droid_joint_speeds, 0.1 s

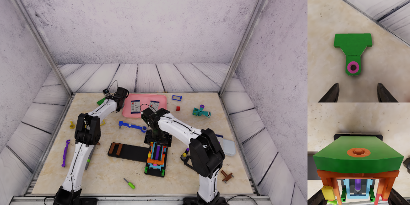R joints 40 106 85 -70 -1 48, 269 -90 100, 0 -1 -100, -17 -99 1, 82. L joints -17 150 128 -39 -40 -52, 602 230 40, 55 50 -67, 69 -72 4, 55. Camera -133 -67 892, 66 0 -75, 0 -100 0

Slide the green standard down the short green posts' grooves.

[0.00, 0.00, 0.00, 0.00, 0.00, 0.00, 0.12, -0.01, -0.03, -0.06, 0.04, -0.01, -0.01, 0.40]
